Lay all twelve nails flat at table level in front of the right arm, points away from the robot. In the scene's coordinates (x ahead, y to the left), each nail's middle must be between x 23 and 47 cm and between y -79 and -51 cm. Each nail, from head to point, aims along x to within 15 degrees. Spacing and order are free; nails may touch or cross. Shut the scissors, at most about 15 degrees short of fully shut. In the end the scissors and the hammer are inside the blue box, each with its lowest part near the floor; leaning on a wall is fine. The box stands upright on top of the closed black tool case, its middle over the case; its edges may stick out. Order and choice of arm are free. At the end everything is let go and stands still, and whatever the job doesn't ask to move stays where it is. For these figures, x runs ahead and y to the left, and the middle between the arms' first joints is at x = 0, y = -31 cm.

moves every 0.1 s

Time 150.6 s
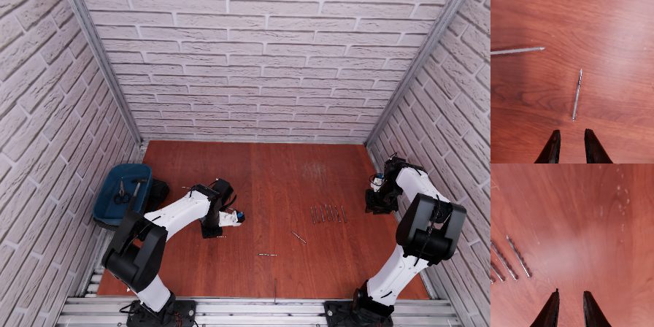C551 R630708353499600495596500472022 L475715338498600498527499404023

L506512496497509498500
L505511495497508498500
L504510495497507498500
L504508495497505498500
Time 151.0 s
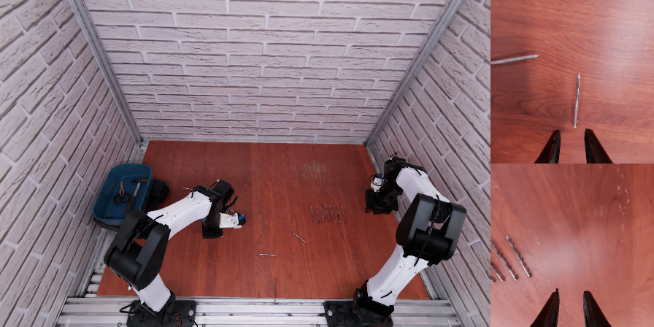C551 R630708353499600495596500472022 L476717339498600499520499402023

L503507494497504498500
L503506494497502498500
L503506494496502498500
L503505494496502498500
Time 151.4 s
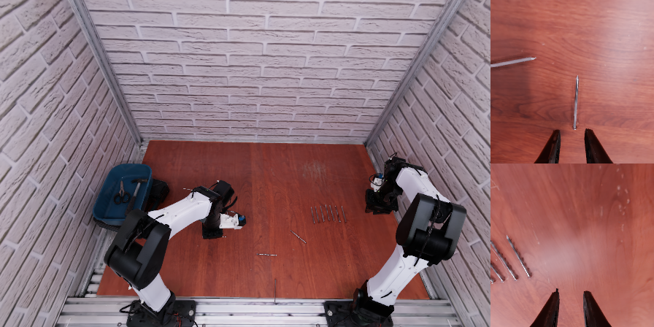C551 R630708353499600495596500472022 L477718338499600498518498402023

L502504495497501499500
L501503496
L500501498
hold
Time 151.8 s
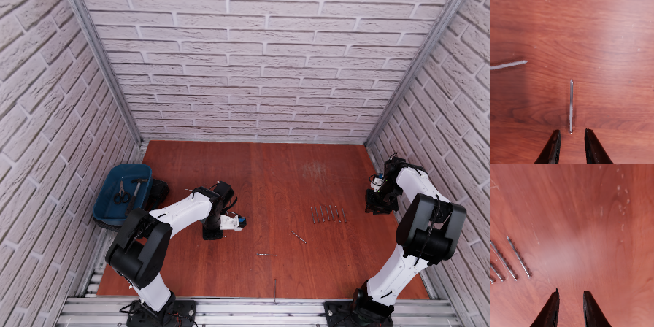C551 R630708353499600495596500472022 L477719337499600496517496402023

hold
hold
L504506502500502500505
L508513504500503500505
L508516504500503500500
